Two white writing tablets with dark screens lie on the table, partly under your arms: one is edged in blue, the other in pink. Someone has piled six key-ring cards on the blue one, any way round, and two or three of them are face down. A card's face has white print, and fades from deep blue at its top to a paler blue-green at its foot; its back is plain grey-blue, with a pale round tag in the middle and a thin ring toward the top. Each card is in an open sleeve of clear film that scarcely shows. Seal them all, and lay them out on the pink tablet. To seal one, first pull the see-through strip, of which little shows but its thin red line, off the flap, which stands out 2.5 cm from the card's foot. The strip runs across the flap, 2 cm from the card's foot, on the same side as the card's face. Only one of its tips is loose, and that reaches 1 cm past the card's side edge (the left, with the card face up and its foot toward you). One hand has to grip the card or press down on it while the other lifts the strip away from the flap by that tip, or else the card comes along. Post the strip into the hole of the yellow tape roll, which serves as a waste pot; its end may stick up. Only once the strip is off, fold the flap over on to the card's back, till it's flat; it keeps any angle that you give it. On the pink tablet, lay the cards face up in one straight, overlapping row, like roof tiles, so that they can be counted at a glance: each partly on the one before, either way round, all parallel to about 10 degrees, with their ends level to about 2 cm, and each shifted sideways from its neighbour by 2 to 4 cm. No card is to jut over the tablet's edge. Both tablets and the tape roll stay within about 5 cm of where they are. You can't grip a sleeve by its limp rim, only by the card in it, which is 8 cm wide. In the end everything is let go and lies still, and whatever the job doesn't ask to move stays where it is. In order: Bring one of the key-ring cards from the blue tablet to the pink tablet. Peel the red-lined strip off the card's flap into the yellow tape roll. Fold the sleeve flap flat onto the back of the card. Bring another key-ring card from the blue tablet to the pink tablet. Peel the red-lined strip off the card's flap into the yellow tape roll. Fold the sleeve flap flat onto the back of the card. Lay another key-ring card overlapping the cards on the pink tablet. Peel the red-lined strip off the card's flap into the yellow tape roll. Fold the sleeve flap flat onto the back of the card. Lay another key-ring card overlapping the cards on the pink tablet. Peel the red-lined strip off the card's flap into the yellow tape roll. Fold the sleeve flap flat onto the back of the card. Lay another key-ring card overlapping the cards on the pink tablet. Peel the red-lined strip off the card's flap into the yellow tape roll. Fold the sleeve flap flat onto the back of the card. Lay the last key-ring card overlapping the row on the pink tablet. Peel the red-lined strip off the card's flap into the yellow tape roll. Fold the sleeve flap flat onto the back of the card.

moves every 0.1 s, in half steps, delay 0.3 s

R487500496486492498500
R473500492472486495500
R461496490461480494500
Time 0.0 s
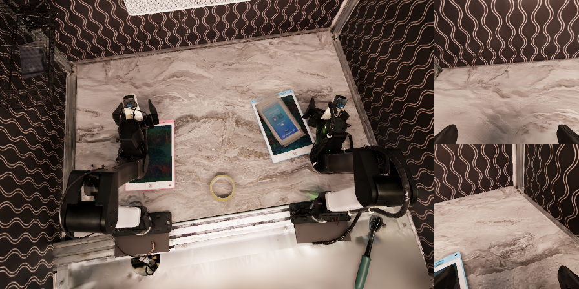C572 R588709358521525594597507476093 L421700356480523595598510518092

R453496490455476491500
R448520483445474489500
R448540473437472488500
R451540468435472487500
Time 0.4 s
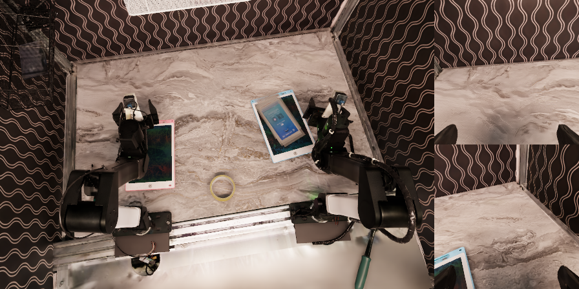C572 R586705358518532593598504480093 L421700356480523595598510518092

R451530466439472488500
R451520466441472488500
R451516466443472489500
R453514464443472491500
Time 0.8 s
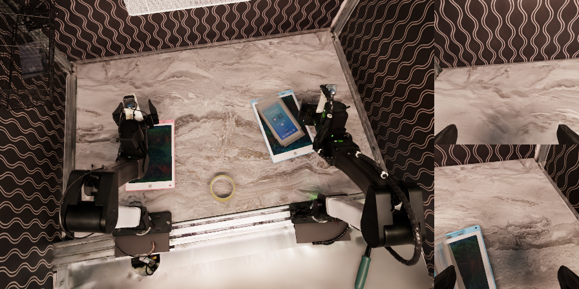C572 R579707356509554584600496492093 L421700356480523595598510518092

R453520462441474490500
R454522458441474490500
R454520458441472488500
R456516456443472489500
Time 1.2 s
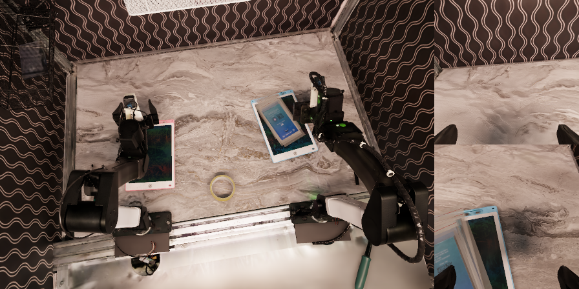C572 R572706355502572569599491506093 L421700356480523595598510518092

R456512456443472489500
R457510454443472491500
R457508452443472491500
R461506451445474491500
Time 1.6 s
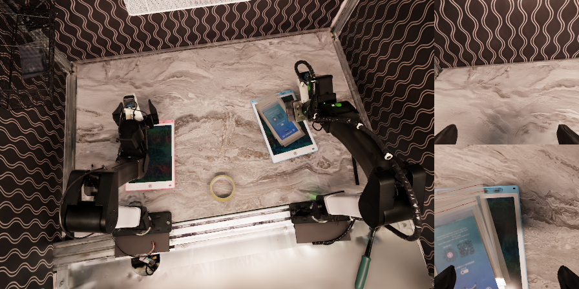C572 R565707353499587549597490520093 L421700356480523595598510518092

R465506452449476492500
R473504453455480493500
R484504459466486495500
R486502461470486495500
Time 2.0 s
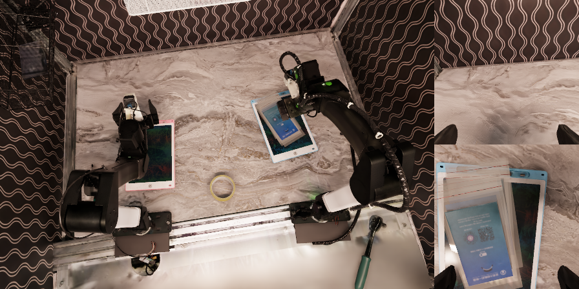C572 R558707351498596528594492534093 L421700356480523595598510518092

R485498465472488495500
R480496472472486495500
R478498472472486497500
R481498469472486497500
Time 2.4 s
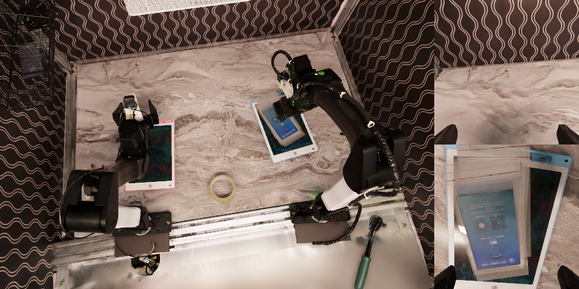C572 R555707348500599514591495540093 L421700356480523595598510518092

R489500470476490498500
R492498472482492497500
R496498475486494498500
R495496479490494500500
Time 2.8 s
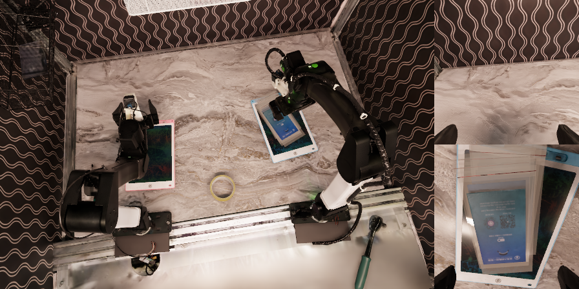C572 R553707348501600506589497545093 L421700356480523595598510518092

R495496483492494501500
R496498485492496501500
R496498487492496501500
R497500491494498499500
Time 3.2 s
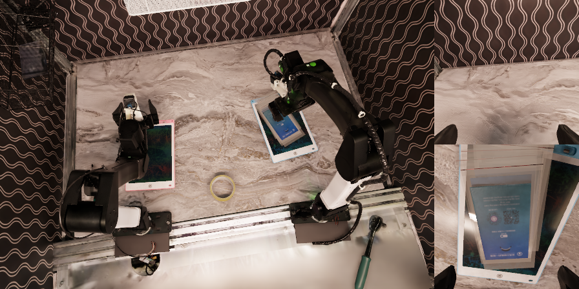C572 R552707346501600502589498546093 L421700356480523595598510518092

R499500494
R499500496
hold
hold
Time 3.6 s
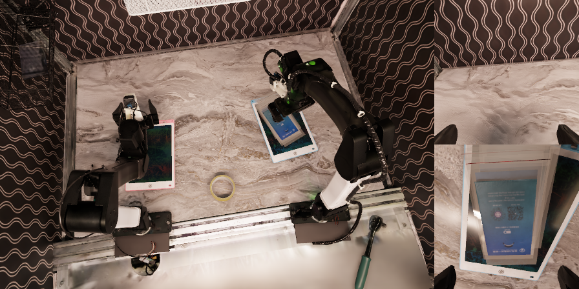C572 R552707345501600499588499547093 L421700356480523595598510518092

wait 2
R501528506502498500500
R502552511502496500500
R504568511
R504570511500494500500
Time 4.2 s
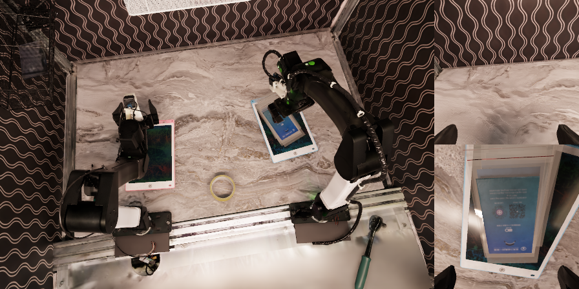C572 R552707344501600498588500548093 L421700356480523595598510518092

R504552513
R504540513
R505534509
R505534505
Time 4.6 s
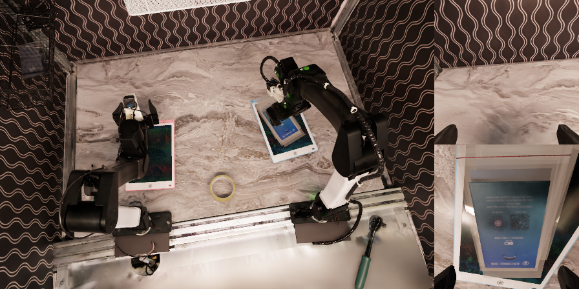C572 R552715345502600497587500550093 L421700356480523595598510518092

R506534503
R506532503
R506530501
R508530499
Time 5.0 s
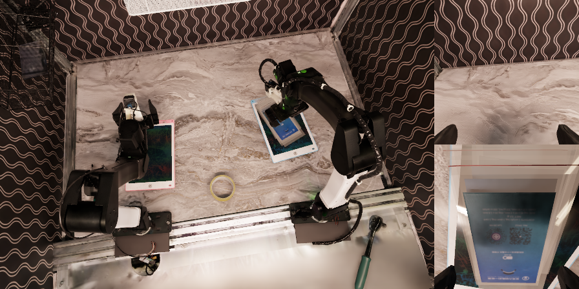C572 R551719346501600499586500551093 L421700356480523595598510518092

R508528499
R508522499
R506518499
R509514497
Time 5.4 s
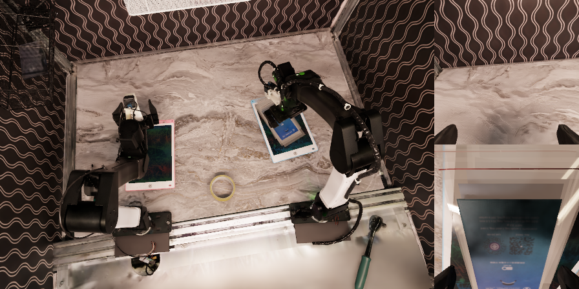C572 R551722346501600499586499551093 L421700356480523595598510518092

R509514495
R509512493
R509512493
R509510495
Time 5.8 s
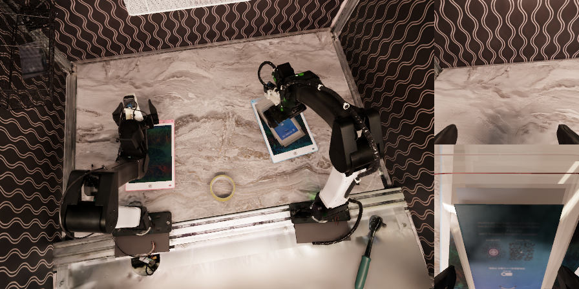C572 R551723347501600500586499551093 L421700356480523595598510518092

R506504501
R504502503
hold
hold
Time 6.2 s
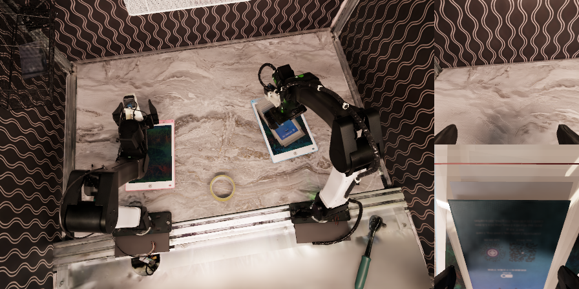C572 R552724346501600499586500551093 L421700356480523595598510518092

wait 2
R498506498
R498510500
R498510500
R498506502
hold
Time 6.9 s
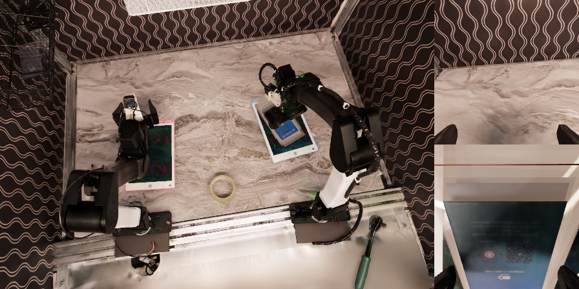C572 R552725346501600499586499551093 L421700356480523595598510518092

hold
hold
R498500500500498500495
R498500500500498500495
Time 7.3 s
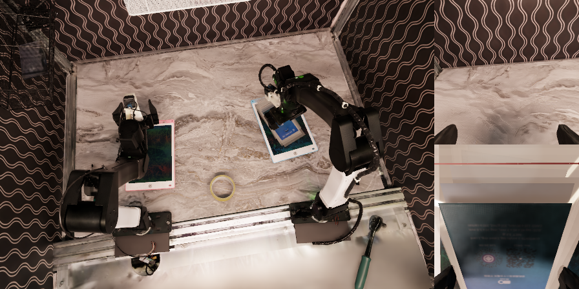C572 R552726346501600499586500551093 L421700356480523595598510518092

R498500500500498500494
R498500500500500500494
R498500500500500500494
R498500500500500500494
R500500500500500500494
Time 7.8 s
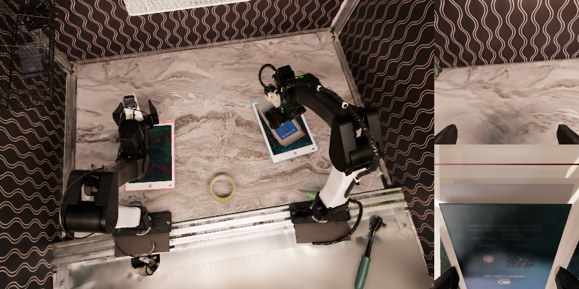C572 R552726346501600499586500551085 L421700356480523595598510518092

R500500500500500500494
R500500500500500500494
R500500500500500500494
R500500500500500500495
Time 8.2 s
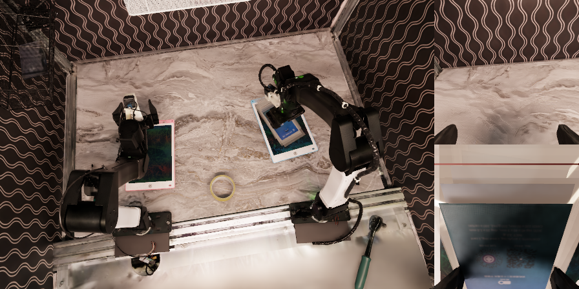C572 R552726346501600499586500551077 L421700356480523595598510518092

R500500500500500500495
R500500500500500500507
hold
hold
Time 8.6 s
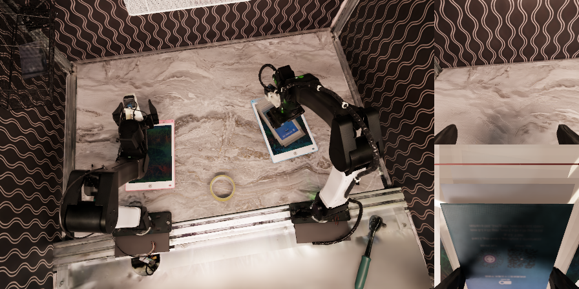C572 R552726346501600499586500551076 L421700356480523595598510518092

hold
R500482500 L505504493490506500500
R500464500 L508508485477510502500
R478448498500512500500 L512508478469516503500
R456436499500524502500 L512508478465518504500
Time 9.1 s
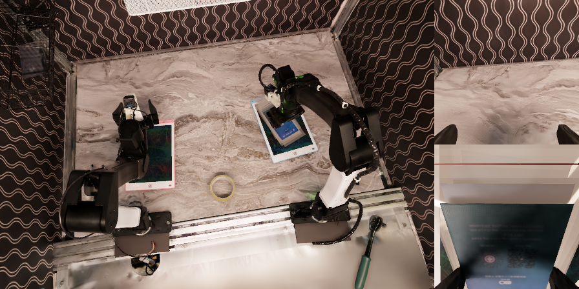C572 R552726346501600499586500551076 L421700356480524595598510518092

R430448497500540502500 L514516478461520504500
R415468488498550502500 L516528474455520505500
R414488482494558501500 L517532470453520504500
R416498482492562501500 L515528470455522505500
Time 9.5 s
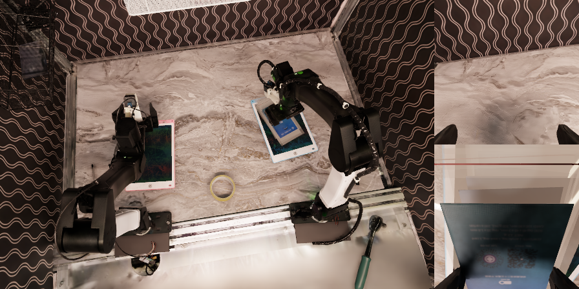C572 R548721347501600499588500547076 L422700353486535593599513511092

R417496488494564501500 L513526468455522505500
R414492492498566502500 L514524466457522505500
R414492492498566500500 L516520464457522503500
R414492490498566500500 L516518464457520503500
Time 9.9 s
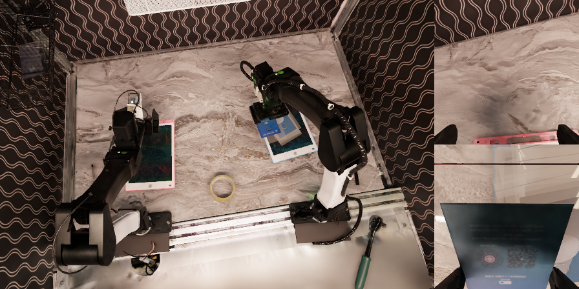C572 R534720345500600497596501527076 L424704350493553585599516498092

R414494492496566499500 L514514464459520503500
R416494490496566499500 L514516464457520503500
R416494490496566499500 L514524462455522503500
R419494489496566499500 L515526460455522503500
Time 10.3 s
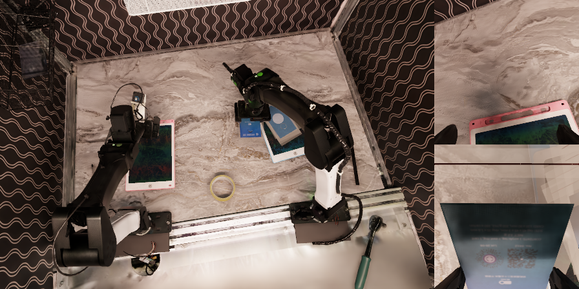C572 R520720345498600497600502500076 L427706346499569573598516485092

R419500489496566499500 L513526458455520503500
R421506489496566497500 L513522458455520503500
R445528489496552497500 L515518460455520503500
R469546491496536497500 L515518458455522503500
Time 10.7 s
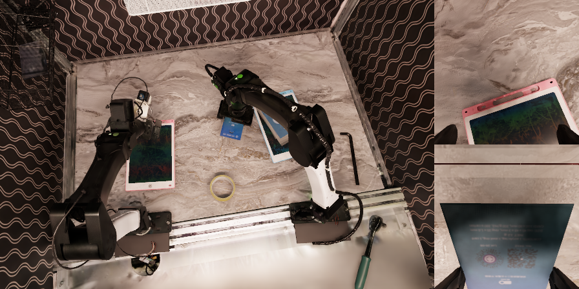C572 R505721344496600496596503472076 L429708342504581558595514473092

R493540495499524496500 L517518456455522503500
R500530502500516498500 L518518454455522503500
R497516504502510498500 L520518453455522503500
R497506504504506499500 L522516453455522501500
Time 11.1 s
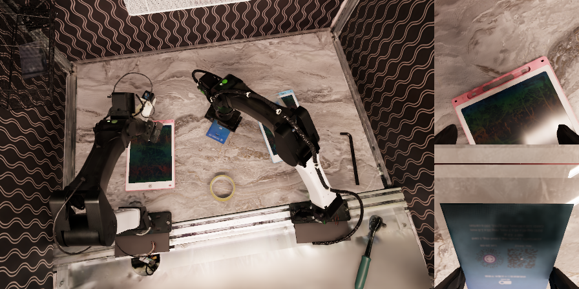C572 R496726342495600495588502452076 L430711339506591540592510463092

R500504502502504498517 L517510460465516500500
R502504500502504498517 L511504469476512498500
R502504498503504496511 L508500475486506498500
L509498483490504498500
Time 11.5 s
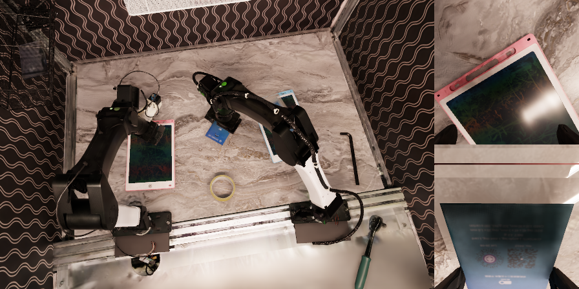C572 R496728343495600495586502449078 L432713335507597522588504453092

L508496489492504497500
L508496491494504497500
R514470500504496499500 L507498493
R527444498506490499500 L505500495
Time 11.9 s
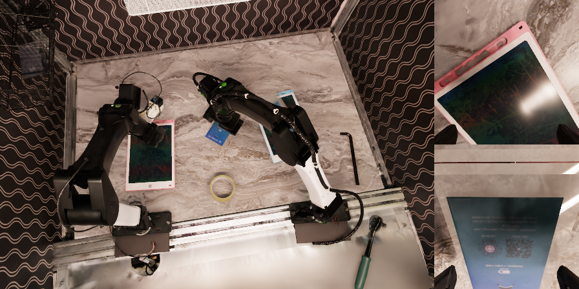C572 R496729342495600495585502448092 L432714333507598516587502451092

R537418498508486499500 L503500496
R557402499516478503500
R573402500520470503500
R585416500522466502500
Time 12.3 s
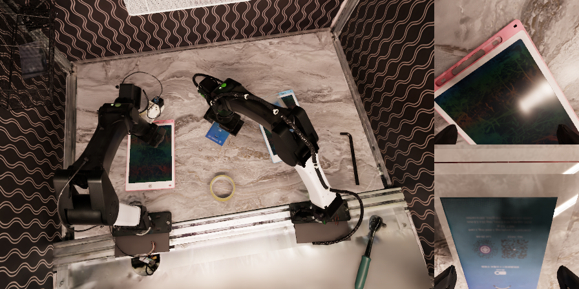C572 R497728342497600495586500448092 L433713332509599514586500449092

R584428510524466504500 L530500505
R579436513526464504500 L560502508
R575436512526462504500 L584504510
R550446514521470506500 L558504507500492502500
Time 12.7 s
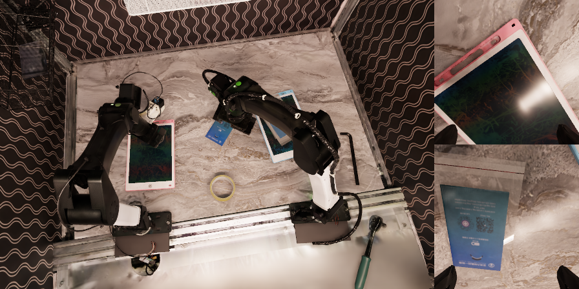C572 R507717338497600501591503459092 L433713332509599514586499449092

R548446516523470506495 L551504508502488502500
R553448511524468504495 L555502513503486505500
R568444507524464502494 L570502516503488505500
R551448510522472504495 L554502515504490503500
